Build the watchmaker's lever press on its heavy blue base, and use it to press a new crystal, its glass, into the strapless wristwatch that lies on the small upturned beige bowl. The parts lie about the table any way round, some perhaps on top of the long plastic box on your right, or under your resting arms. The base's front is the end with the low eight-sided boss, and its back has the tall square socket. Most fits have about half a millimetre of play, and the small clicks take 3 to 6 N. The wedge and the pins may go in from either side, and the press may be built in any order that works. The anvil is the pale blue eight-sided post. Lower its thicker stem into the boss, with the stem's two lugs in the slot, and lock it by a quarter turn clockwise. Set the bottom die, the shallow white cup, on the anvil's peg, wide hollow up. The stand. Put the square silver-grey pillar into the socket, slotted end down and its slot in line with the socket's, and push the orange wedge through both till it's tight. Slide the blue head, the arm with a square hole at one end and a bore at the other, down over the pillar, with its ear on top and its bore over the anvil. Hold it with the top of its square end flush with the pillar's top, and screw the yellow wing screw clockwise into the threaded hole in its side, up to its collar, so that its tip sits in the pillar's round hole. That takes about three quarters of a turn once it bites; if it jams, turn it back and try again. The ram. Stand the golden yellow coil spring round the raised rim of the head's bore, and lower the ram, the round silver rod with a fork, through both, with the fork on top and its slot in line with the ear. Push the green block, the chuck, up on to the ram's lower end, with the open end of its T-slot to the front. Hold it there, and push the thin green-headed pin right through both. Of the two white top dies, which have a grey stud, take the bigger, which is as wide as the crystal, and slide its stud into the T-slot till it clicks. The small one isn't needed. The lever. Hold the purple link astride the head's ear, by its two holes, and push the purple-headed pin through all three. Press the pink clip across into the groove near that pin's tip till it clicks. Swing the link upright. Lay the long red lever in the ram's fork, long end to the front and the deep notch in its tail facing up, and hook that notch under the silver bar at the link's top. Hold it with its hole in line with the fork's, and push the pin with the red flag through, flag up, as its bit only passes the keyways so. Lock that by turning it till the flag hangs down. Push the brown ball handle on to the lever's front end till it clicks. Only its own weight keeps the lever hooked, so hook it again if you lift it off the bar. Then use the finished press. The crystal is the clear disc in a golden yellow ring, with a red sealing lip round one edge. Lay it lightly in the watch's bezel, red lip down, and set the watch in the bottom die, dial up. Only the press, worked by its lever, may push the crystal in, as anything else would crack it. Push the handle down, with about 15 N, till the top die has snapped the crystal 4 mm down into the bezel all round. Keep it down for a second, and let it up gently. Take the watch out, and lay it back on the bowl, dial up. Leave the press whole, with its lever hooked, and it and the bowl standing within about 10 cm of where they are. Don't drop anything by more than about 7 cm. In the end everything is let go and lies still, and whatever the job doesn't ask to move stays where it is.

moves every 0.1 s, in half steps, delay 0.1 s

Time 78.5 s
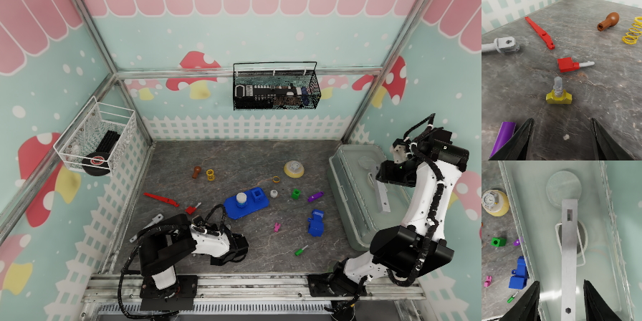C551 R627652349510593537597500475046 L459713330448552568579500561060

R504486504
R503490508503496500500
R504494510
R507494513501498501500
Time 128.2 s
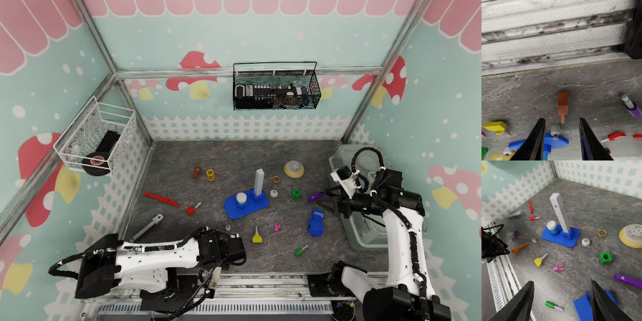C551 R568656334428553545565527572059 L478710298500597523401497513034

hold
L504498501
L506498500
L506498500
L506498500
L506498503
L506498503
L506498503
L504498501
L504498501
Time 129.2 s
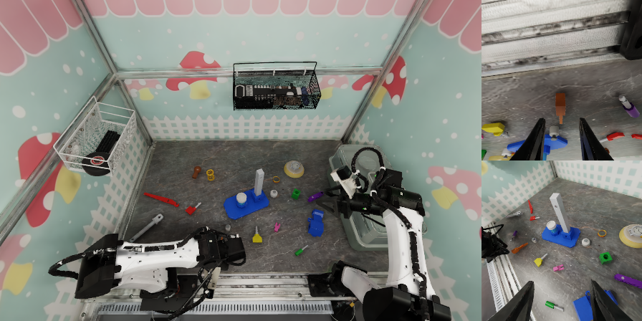C551 R568656334428553545565527572059 L477710298500597523401497513034

hold
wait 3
L509514505498500496500
L514526508497500492500
L514530508497500492500
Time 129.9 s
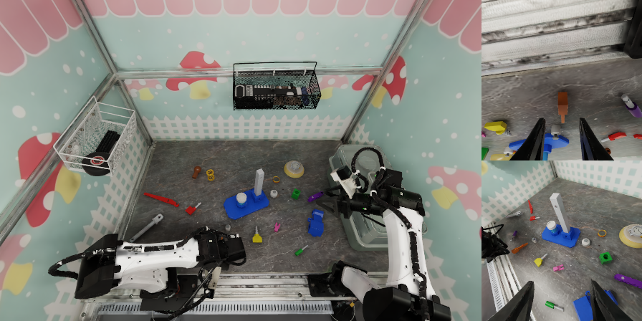C551 R568656334428553545565527572059 L479710299502597524401499514034

L504538504
L499538501
L496538502
L496530499
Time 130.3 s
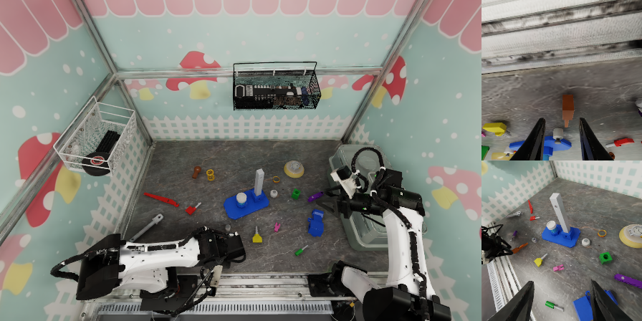C551 R568656334428553545565527572059 L480713300505597524401502513034

L494528497494500503500
L490528496493498504500
L484532493493498507500
L481532493493498507500
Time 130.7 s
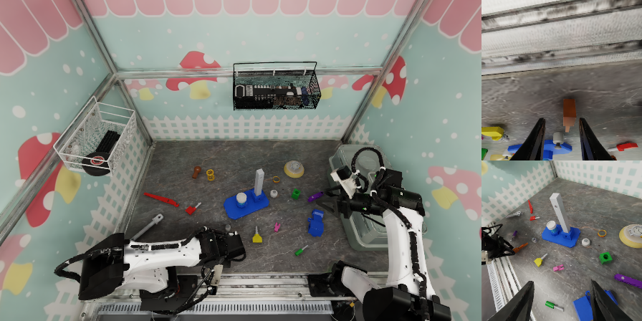C551 R568656334428553545565527572059 L480716301505597524401502513034

L483528492493500507500
L487522493494500506500
L488518492494500506500
L488516492494500506500
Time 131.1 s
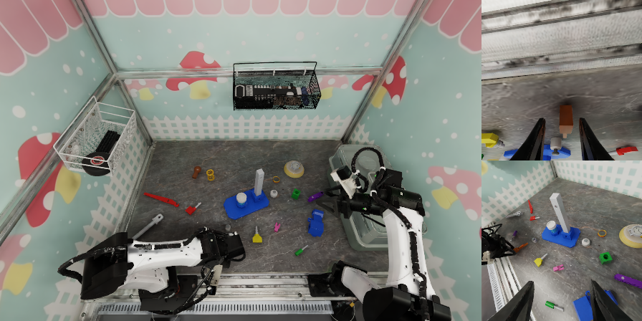C551 R568656334428553545565527572059 L479717301504597523401501513034

L488516492494498506500
L488516492494498506500
L490514493496498504500
L491508495
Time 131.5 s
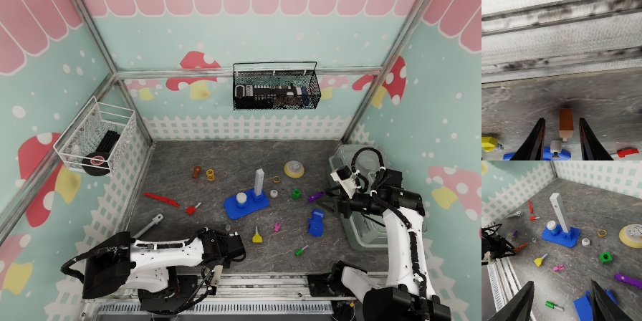C551 R568656334428553545565527572059 L479719301503597522401500513034

L497504497
hold
hold
L500500500500500500472
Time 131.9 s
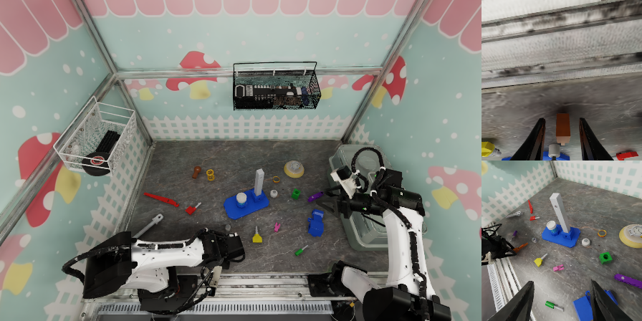C551 R568656334428553545565527572059 L478719300502598522401499513034

L499500501500500500472
L499500501500500500486
L499500501500500500493
L499500499500500500493
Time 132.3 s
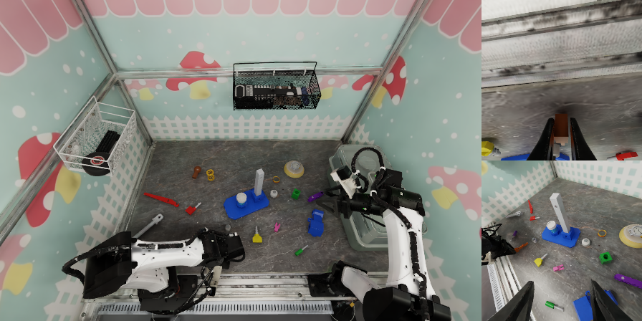C551 R568656334428553545565527572059 L478719300502598522401500513014

L499500499500500500493
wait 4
R498498479501508496500 L491482497499500504490
R496494458503514491500 L484464493497500509490
R493488432510520487500 L493442499497498506490
R492482421515522484500 L513424507500494500490
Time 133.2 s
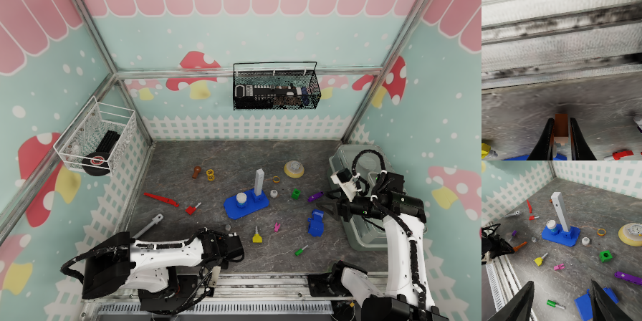C551 R568655330431553549567523570059 L476718300499598520401497513014

R494490436510520487500 L519432509501494499490
R498496456505514491500 L534444519501490499490
R499500472501510493500 L546454530503484500490
R499496475504510493500 L565454539504480498490
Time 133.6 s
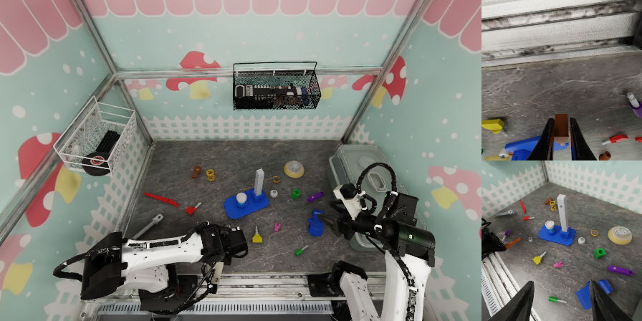C551 R566652320439552560574511566059 L480709301500598520400498510014

R500496480506506494500 L576458548506478497490
R501498490504504496500 L576462551506476497490
L569468549506476500490
L568472551504476501490
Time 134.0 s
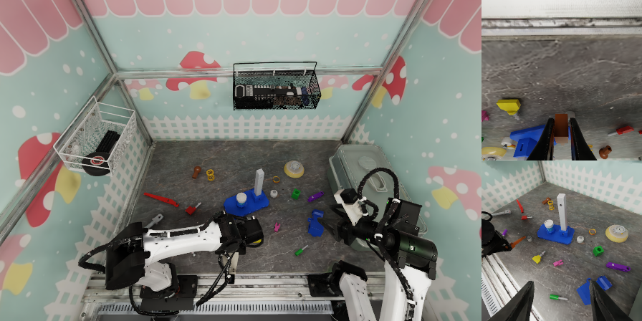C551 R565651317441552562576509564059 L492704307499598520400499499014

L569472552506476503490
L565474551506476503490
L563476552507476504490
L561476552507474504490
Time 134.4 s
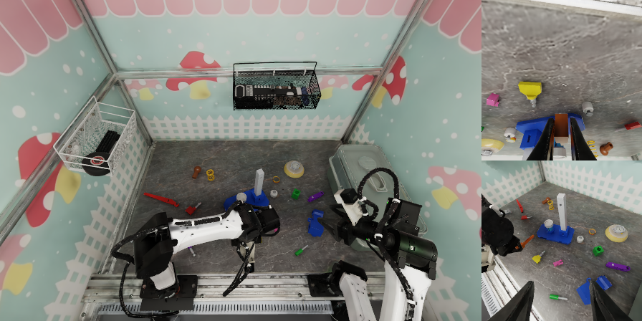C551 R566651317442552562576508564059 L505702314497598520401499488014

L556478551506476506490
L558480552507474504490
L558482552507474507490
L554482551507474507490
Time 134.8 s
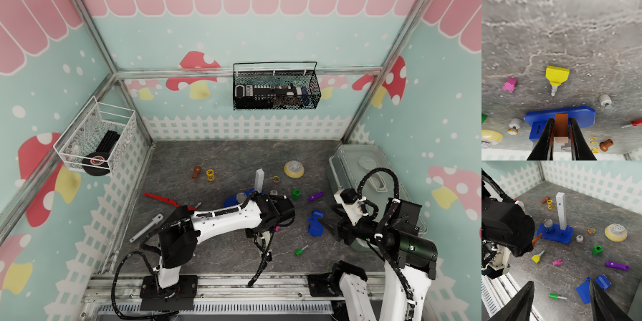C551 R566652317442552562576508564059 L515700320495598521402499478013

L555490552507476504490
L551496554507478504490
L554500557509480503490
L547518555508484500490
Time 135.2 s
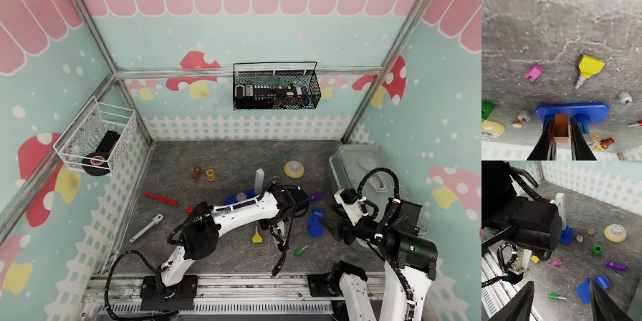C551 R566651317442552563576508564059 L528699329493597522406501466013

L534532549508488500490
L514528535507492501490
L512528531507496498490
L512526528508498497490
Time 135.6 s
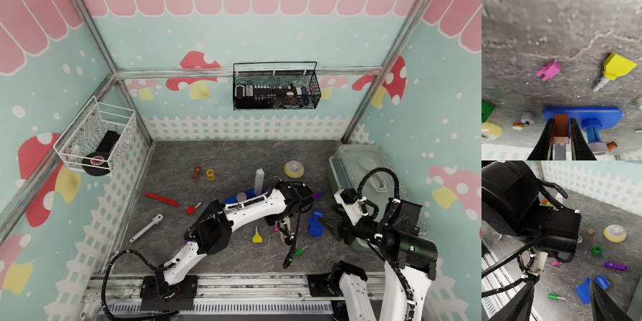C551 R566651317442552563576507564059 L533704334491597523408500461013

L509530525508500497490
L503534523506500500490
L503530523506500500490
L505518521507500498490
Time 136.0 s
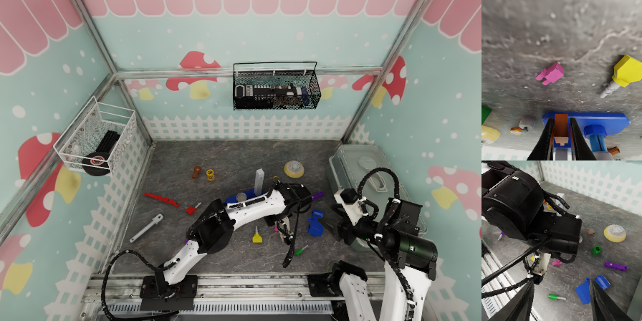C551 R566651317442552563576507564059 L533708335492597523408501460013

L502518518
L499520516504502504490
L498518514
L496518516
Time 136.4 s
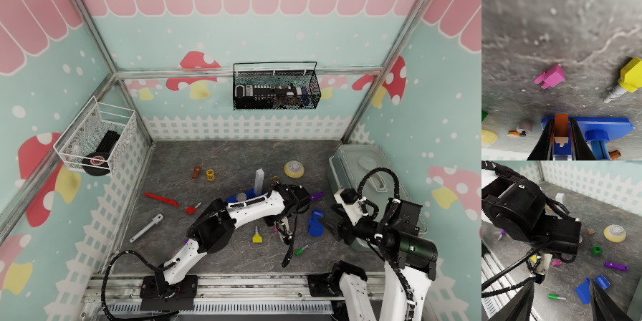C551 R566651317442552563576507564059 L533710336492597523408502460013

L496520516
L498516514504502504490
L502506516
L503504514
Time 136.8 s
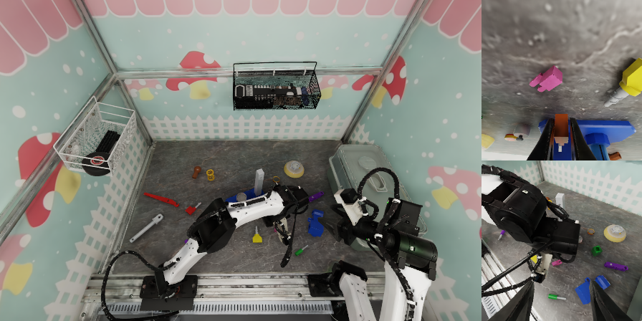C551 R566651317442552563576507564059 L532712337491597523409501460013

L502504513
L502504513
L502504513
L503502511
L504496507
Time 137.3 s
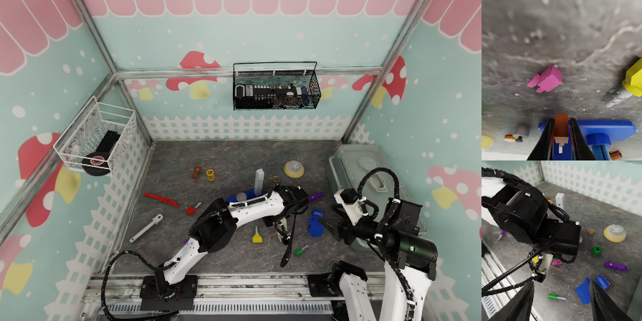C551 R566651317442552563576507564059 L531714337490597524408500460013

L504494504
L504494501
hold
hold
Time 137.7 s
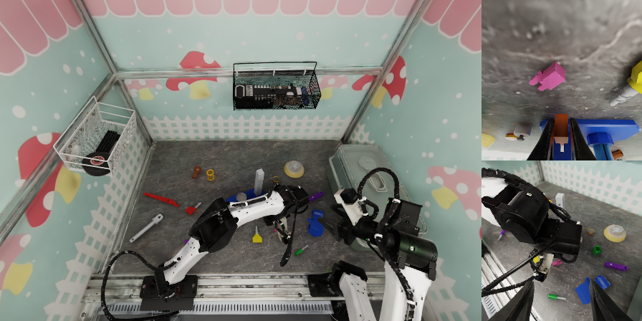C551 R566651317442552563576507564059 L532713338490596525408501461013

hold
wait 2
R500482517497504500500
R501466537497506500500
R496436554494500500500
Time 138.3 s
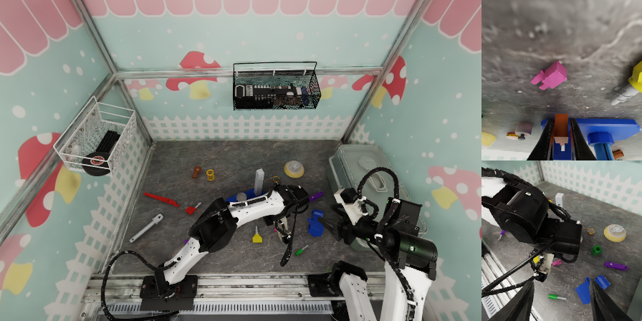C551 R566651317442552563577508564059 L532713339491596525408501461013

R499416568492498500500
R500406578487494499500
R498410578484488496500
R495432572483484495500
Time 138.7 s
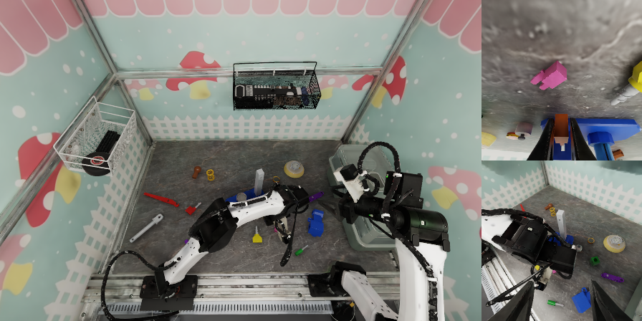C551 R564637328439554557572510568059 L532713339490596525408501461013

R492454567481480493500
R490474560483480492500
R484498557486478492500
R482518557487476490500
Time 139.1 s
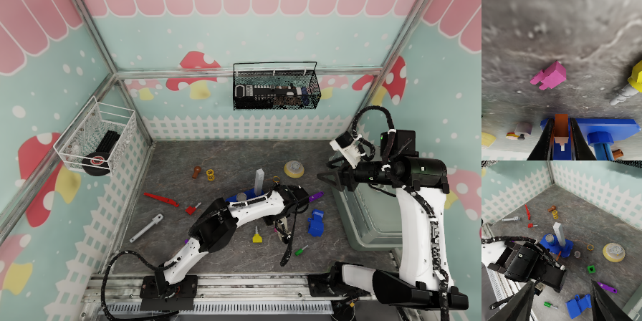C551 R563628342435559547566514574059 L532713338490596525408501461013

R482534563487476490500
R483550564490478490500
R482562560493480490500
R481566551494482492500
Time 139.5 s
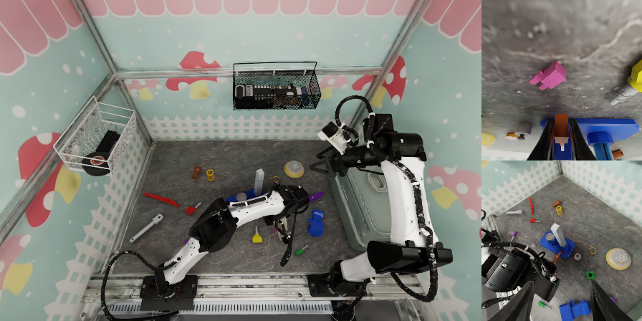C551 R560633353432564535557518580059 L532713338490596525408501461013

R480574550497484492500
R483584550496486493500
R483586547496488493500
R483586547498488493500
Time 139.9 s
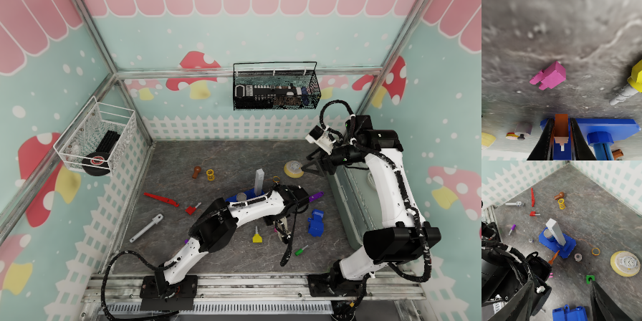C551 R556644359431567526551520584059 L532713338490596525408501461013

R483588544498488493500
R484586540497490494500
R483590539497490494500
R484592537497492494500
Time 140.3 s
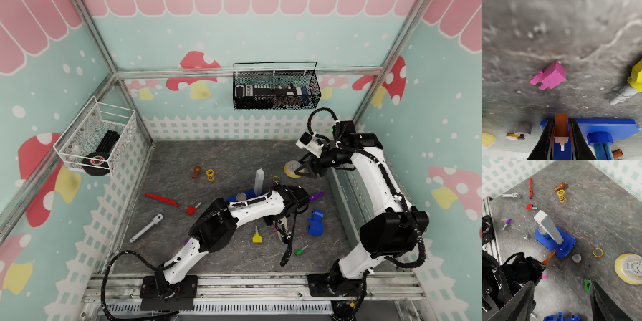C551 R554655364431569521547521586059 L532713338490596525408501461013

R485580530497492494500
R487582531498494496500
R485586533498494496500
R488570524498494496500
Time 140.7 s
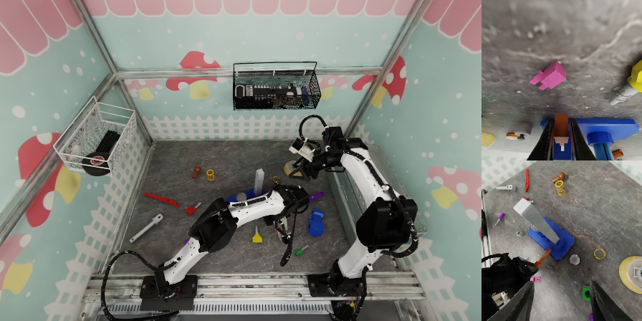C551 R551668368431570517544523587059 L532713338490596525408501461013

R488574527498494496500
R487578529501494496500
R488576524498496496500
R489580523496496496500
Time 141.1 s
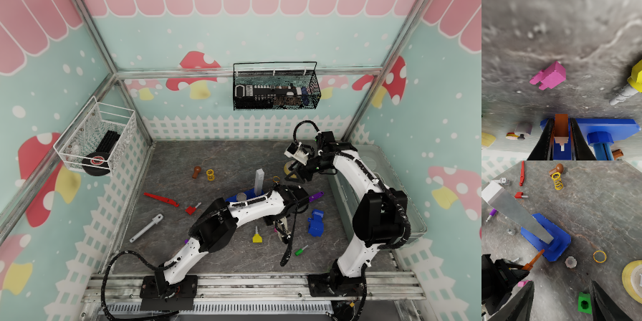C551 R550676371431571515543523588059 L532713338490596525408501461013

R491570521
R492564517
R492558514
R493548510
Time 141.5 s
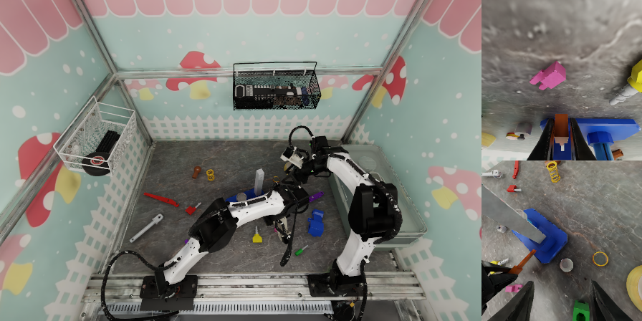C551 R548686374431572514542523588059 L532713338490596525408501461013

R495544509494498497500
R497542503493498496500
R497542500491498497500
R496538499491500497500
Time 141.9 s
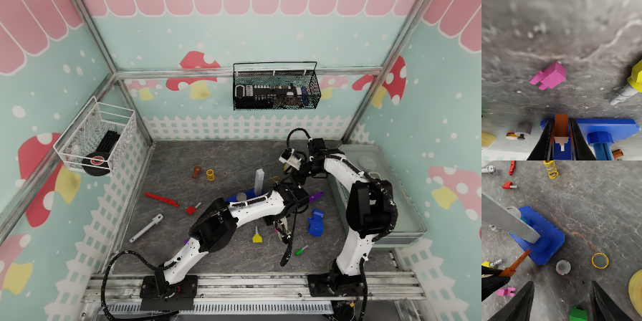C551 R547691376432572513541523588059 L532713338490596525408501461013

R497536497491498497500
R496538496489498497500
R497536494490500496500
R497528494491500497500
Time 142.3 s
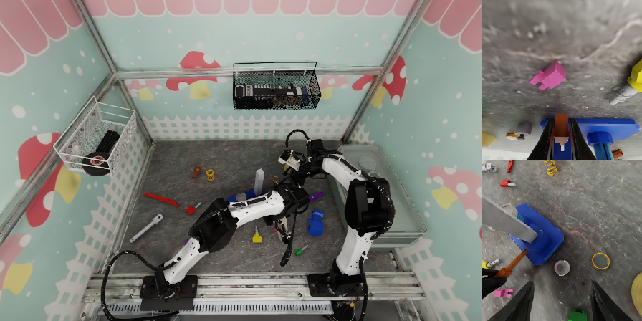C551 R547693376432572512541524588059 L532713338490596525408501461013

R497520494494500497500
R500518494494500497500
R498518493493500499500
R498518493493500499500
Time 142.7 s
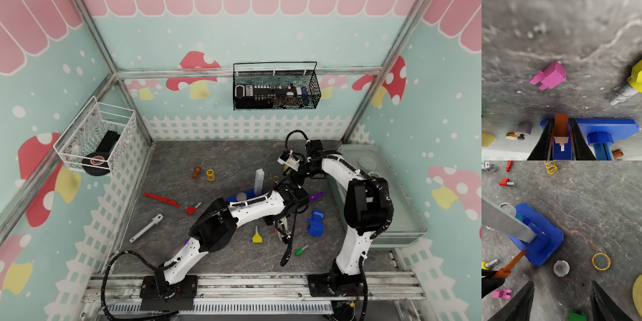C551 R547694377432572512541524588059 L532713338490596525408501461013

R498518493493500499500
R500516494494500497500
R501510496
R501504499
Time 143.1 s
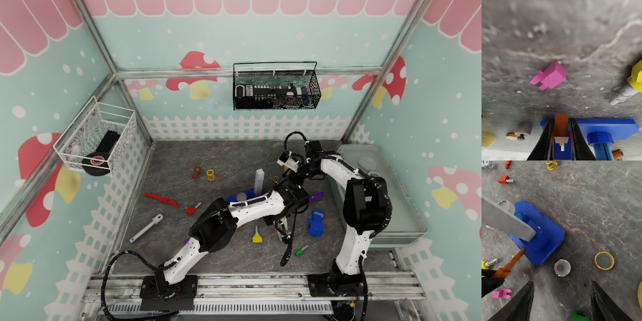C551 R547696376432573510541525588059 L532713338490596525408501461013

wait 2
L497500506503500500490
L495498511506500503490
L493500513507500504490
L490500513507500504490
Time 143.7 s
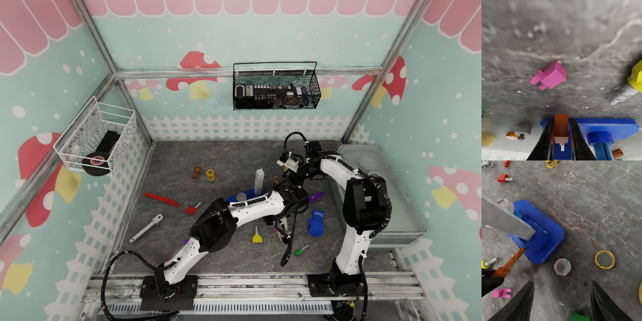C551 R547697376433573510541526587059 L532713339490596526408501461014

L492500512506500503490
L493500510
L493502507
L493502507
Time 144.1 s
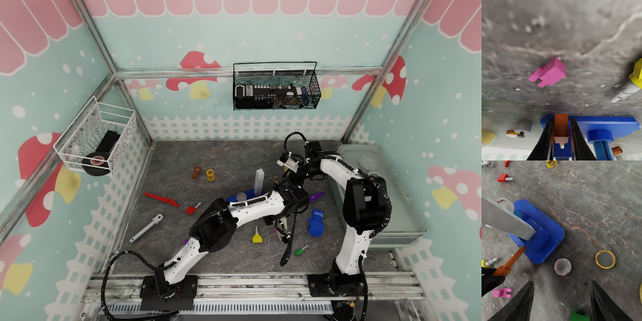C551 R547697376433573510541526587059 L532713339489596527408501461014

L493502507
L493502507
L494500506
L497498506
L499496504
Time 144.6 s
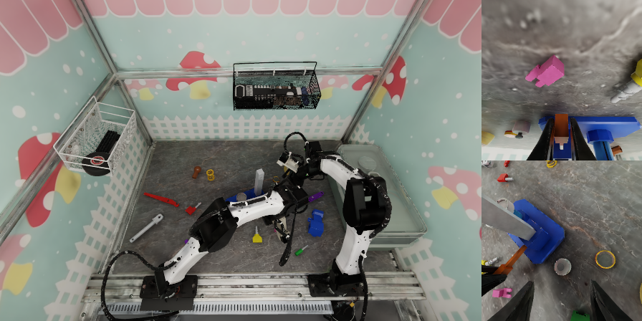C551 R547697376433573510541526587059 L531713340488595528408500460014

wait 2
L500496500
hold
L501496499
L501496499
L501496499
L501496499
hold
L499494501
L499494504501498499490
L497494503
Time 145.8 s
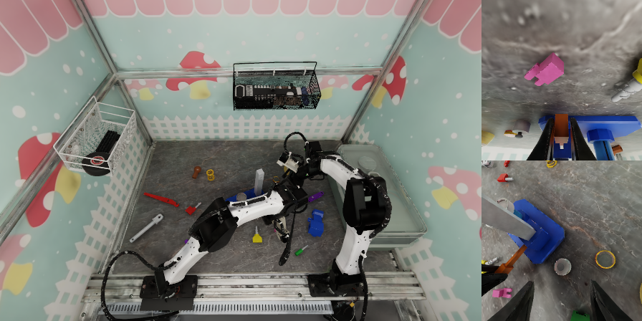C551 R547697376433573510541526587059 L531713340488595528408500461014

L499496501
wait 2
L499500504
L499500507
L496500510
L496500510
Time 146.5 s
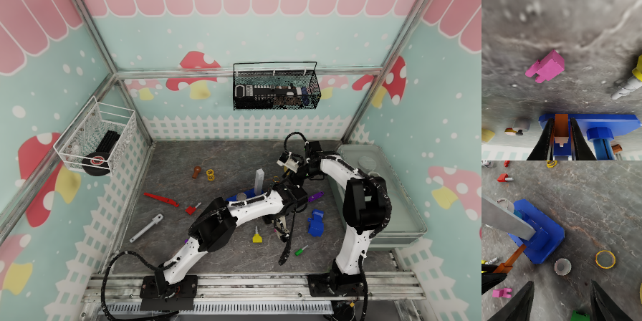C551 R547697376433573510541526587059 L530713341489595529408501460014

L497500511
L499500510
L497500511
L496500513
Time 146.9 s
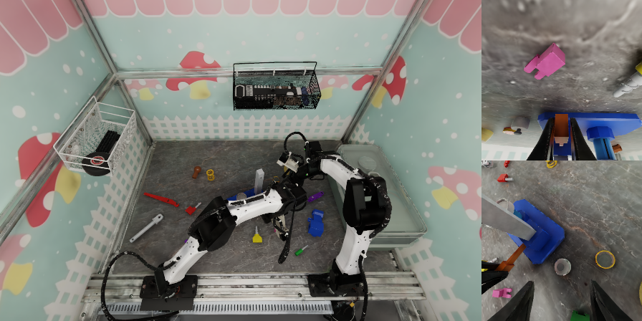C551 R547697376433573510541526587059 L530713342489595529408501460014

L495502514
L495502514
L495502511
L495502511
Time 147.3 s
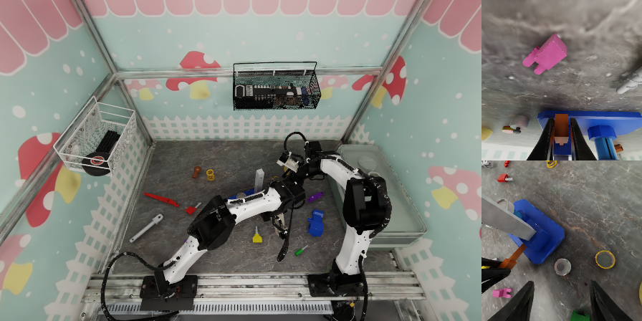C551 R547697376433573510541526587059 L529713344489595529408502460014

L496502507
L497502506
L499502504
L499502504
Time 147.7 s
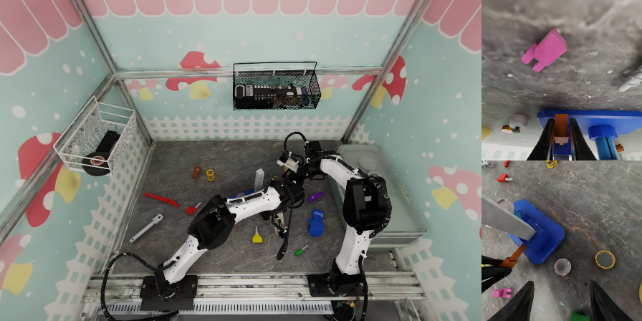C551 R547697376433573510541526587059 L529713345489595529408502460014

L499502504
L499502504
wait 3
L499502507
L496500513
L493502519
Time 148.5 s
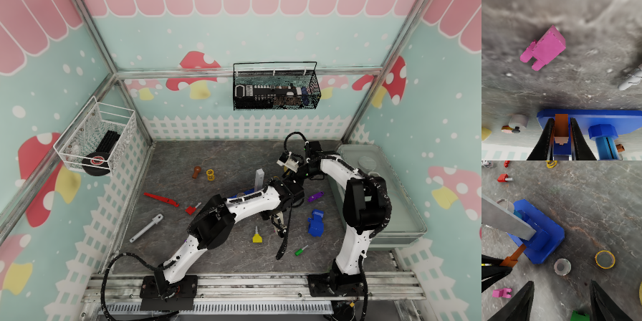C551 R547697376433573510541526587059 L529713345489595528408501460014

L492502523
L491502524503502503490
L489504529
L488504533
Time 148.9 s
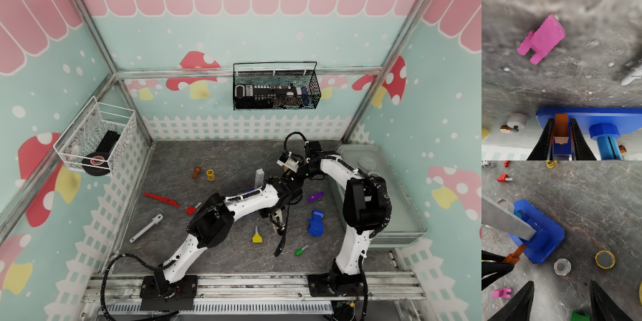C551 R547697376433573510541526587059 L528713347490596527408501461014

L487504537
L489504531
L489504531506498503490
L489504531506498503490
